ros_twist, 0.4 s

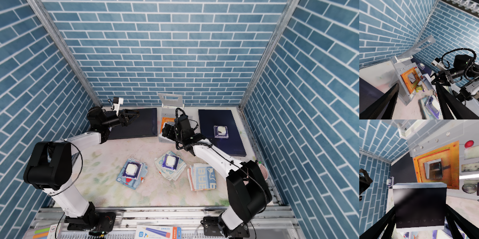R 399 -30 169, 59 51 -63, 4 -79 -61, 87. L 459 148 253, 41 -91 2, -79 -35 51, 72. Camera -30 -91 800, 64 1 -77, 3 -100 1

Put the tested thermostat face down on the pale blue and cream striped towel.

right_twist: {linear: {x: -0.027, y: 0.045, z: 0.027}, angular: {x: 0.72, y: 0.04, z: 0.24}}
right_gripper: {position: 0.047}
left_twist: {linear: {x: -0.081, y: 0.027, z: -0.037}, angular: {x: -0.39, y: 0.62, z: 0.06}}
left_gripper: {position: 0.072}
